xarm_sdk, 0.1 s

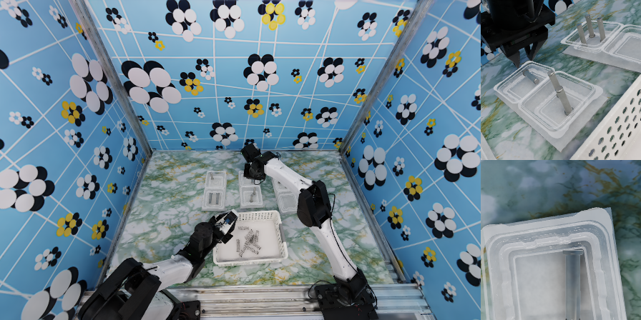R 521 -46 75, 43 2 -90, -18 -98 -11, 25. L 283 72 135, 72 -64 -26, -69 -65 -30, 31. Camera -74 84 878, 66 -7 -75, -10 -99 1
right.set_servo_cartesian([521.5, -46.1, 74.9, -173.0, -24.4, -13.5])
right.set_gripper_position(227)
left.set_servo_cartesian([282.9, 72.4, 135.4, -130.3, -66.5, -93.9])
left.set_gripper_position(282)

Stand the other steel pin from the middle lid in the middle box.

right.set_servo_cartesian([535.7, -51.7, 52.5, -173.3, -23.9, -13.2])
right.set_gripper_position(225)
left.set_servo_cartesian([282.9, 72.4, 135.4, -130.3, -66.6, -93.7])
left.set_gripper_position(283)
